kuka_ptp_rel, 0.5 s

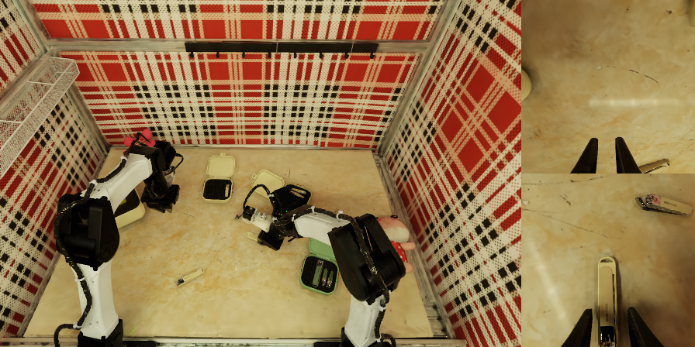R joints 27 105 59 -20 -18 -35, 332 -74 25, 20 45 -87, 91 -41 0, 32. L joints -11 119 102 -73 0 -9, 394 236 90, -1 1 -100, -3 -100 -1, 15. Camera -121 -60 883, 64 0 -76, 0 -100 1

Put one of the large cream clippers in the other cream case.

R: PTP_REL {A1 0.03, A2 -0.02, A3 -0.21, A4 0.05, A5 0.16, A6 0.03}
R: GRIP(28.2)
L: GRIP(14.0)
